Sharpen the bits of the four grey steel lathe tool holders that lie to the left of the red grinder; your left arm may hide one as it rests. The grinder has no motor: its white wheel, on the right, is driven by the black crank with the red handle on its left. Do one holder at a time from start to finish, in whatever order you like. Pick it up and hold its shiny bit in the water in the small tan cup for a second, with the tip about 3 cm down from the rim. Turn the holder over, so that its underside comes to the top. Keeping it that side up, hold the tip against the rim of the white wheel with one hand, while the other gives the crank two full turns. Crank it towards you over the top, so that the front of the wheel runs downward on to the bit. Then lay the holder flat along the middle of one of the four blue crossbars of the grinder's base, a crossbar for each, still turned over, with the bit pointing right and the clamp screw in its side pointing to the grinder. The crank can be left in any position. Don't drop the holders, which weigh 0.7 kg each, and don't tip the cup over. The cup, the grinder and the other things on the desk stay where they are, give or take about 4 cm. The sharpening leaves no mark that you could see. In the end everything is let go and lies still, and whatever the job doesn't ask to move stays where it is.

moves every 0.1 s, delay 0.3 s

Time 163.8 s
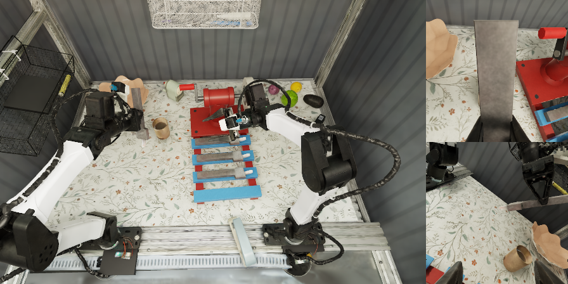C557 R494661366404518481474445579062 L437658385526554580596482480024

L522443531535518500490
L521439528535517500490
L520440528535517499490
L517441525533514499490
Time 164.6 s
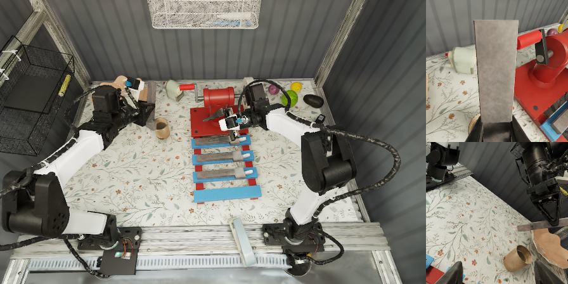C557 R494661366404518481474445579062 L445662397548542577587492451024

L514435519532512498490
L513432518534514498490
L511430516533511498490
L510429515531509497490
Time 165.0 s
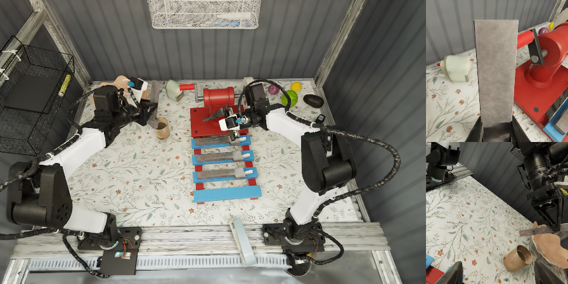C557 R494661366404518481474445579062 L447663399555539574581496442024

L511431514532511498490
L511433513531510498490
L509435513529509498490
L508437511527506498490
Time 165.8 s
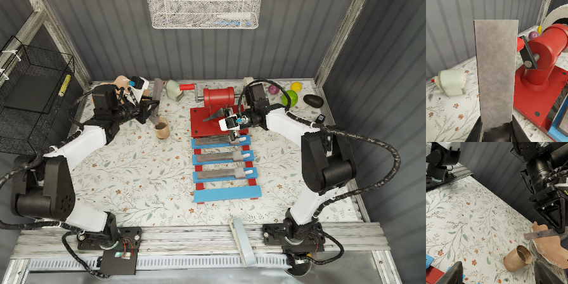C557 R494661366404518481474445579062 L449661401562533571575502434024

L504451509522502498490
L502463506517501498490
L500473504513500499490
L500478503511499499490
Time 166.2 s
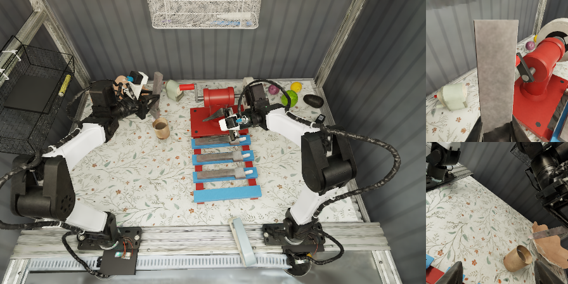C557 R494661366404518481474445579062 L450654402566525571572507431024

L499481503509499499490
L499485503508499500490
L499489502505499500490
L499493501503499500490
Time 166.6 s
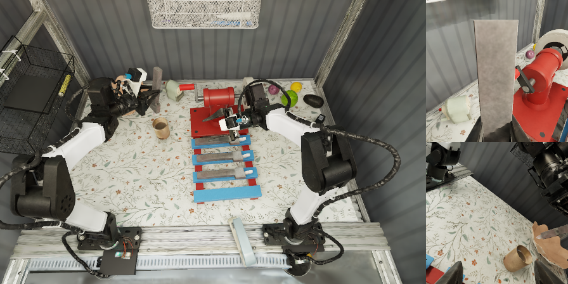C557 R494661366404518481474445579062 L451649403567519572571511431024

L499496500
L499496500
L499496501
L499499501
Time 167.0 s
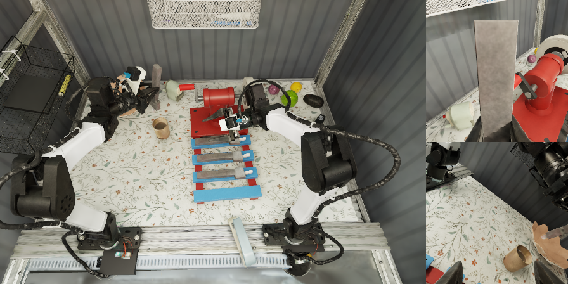C557 R494661366404518481474445579062 L451647404567515573571514431024

L499502501
L499512501
L499522501
L498536500
L498551500497499500490
L498561502495499501490
L498562503494499501490
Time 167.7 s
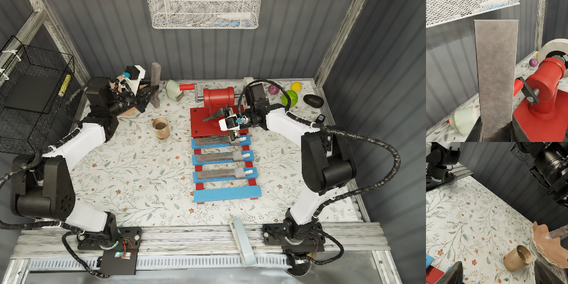C557 R494661366404519481474445579062 L451645404567511574572517432024

L498549502495499501490
L498541500497499501490
L498534500
L498535500
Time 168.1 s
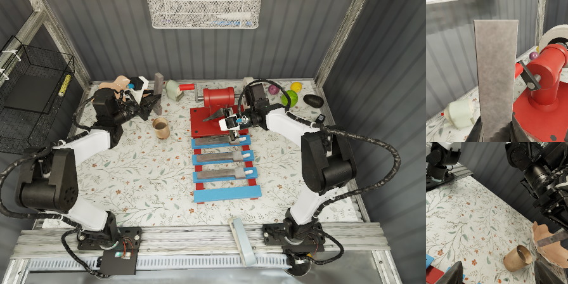C557 R494661366404519481474445579062 L451657404567513573572516432024

L498538499496498500490
L498536498494498501490
L497534497494498501490
L498532497495499500490
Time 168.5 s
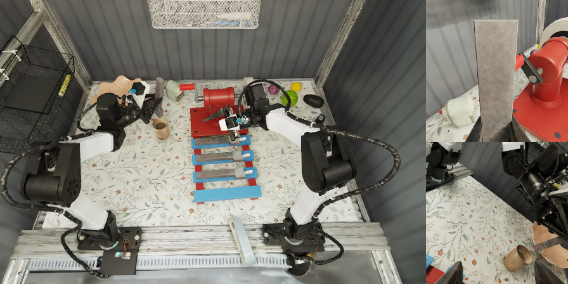C557 R494661366404519481474445579062 L451661405567511574572518433024

L498534497495499500490
L498538497493499501490
L498537496493499501490
L498534496493499501490
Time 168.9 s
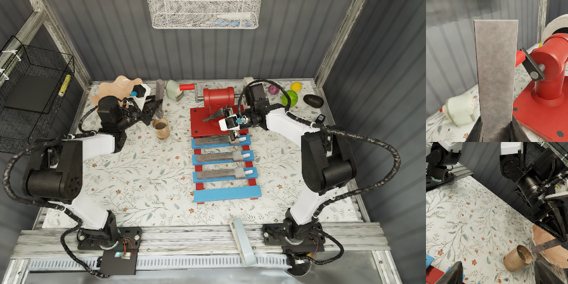C557 R494661366404519481474445579062 L451663405566510574572519433024

L498532496494499501490
L498530496494499501490
L498530495493499501490
L498530495493499501490
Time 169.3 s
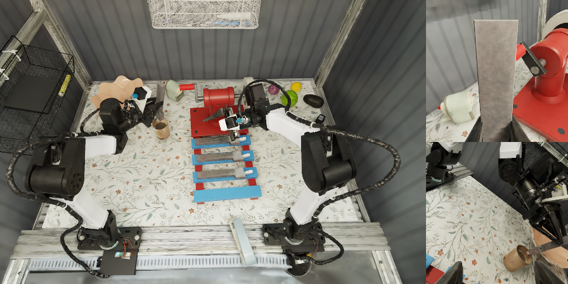C557 R494661366404519481474445579062 L451666405566510574572519433024

L498530495493499501490
L498527496493499500490
L499517498495499500490
L499505500
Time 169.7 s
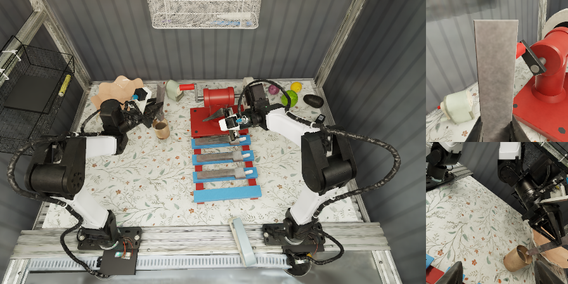C557 R494661366404519481474445579062 L451668405566510574572518433024

L500497501
L500496500
L500496500
L500496500
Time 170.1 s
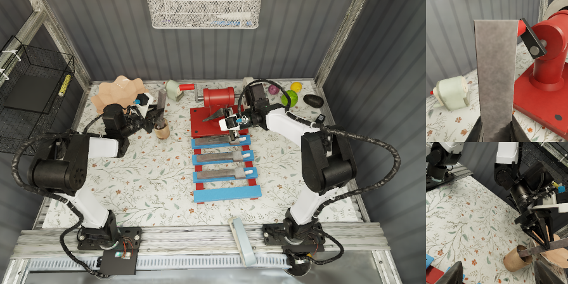C557 R494661366404519481474445579062 L450674404565515574573515433024

L500497500
L501496500
L501497500
L500497500
L500497500
L501492500
L500488500
L500476500
L500463500
R499500501 L501450501
R497500502 L501442501
R497500502 L501455500
R493499505 L501465498498501500490
